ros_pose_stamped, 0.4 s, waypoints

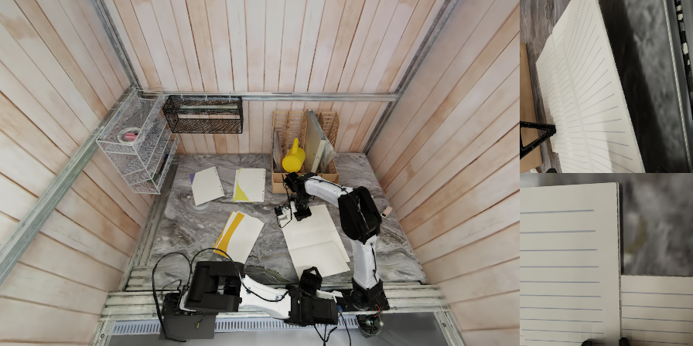R 330 -126 16, -12 -1 -99, 98 15 -12, 17. L 71 -137 61, 68 -45 -58, -58 15 -80, 55. Camera -113 68 884, 63 -2 -77, -2 -100 1
right_pose: {position: {x: 0.3296, y: -0.1257, z: 0.0160}, orientation: {x: -0.651, y: -0.757, z: 0.041, w: 0.042}}
right_gripper: {position: 0.0170}
left_pose: {position: {x: 0.0706, y: -0.1375, z: 0.0612}, orientation: {x: -0.496, y: 0.737, z: -0.426, w: 0.175}}
left_gripper: {position: 0.0551}

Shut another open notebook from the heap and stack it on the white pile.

right_pose: {position: {x: 0.3295, y: -0.1258, z: 0.0163}, orientation: {x: -0.651, y: -0.757, z: 0.041, w: 0.042}}
right_gripper: {position: 0.0161}
left_pose: {position: {x: 0.0878, y: -0.1409, z: 0.1087}, orientation: {x: -0.483, y: 0.665, z: -0.564, w: 0.078}}
left_gripper: {position: 0.0306}
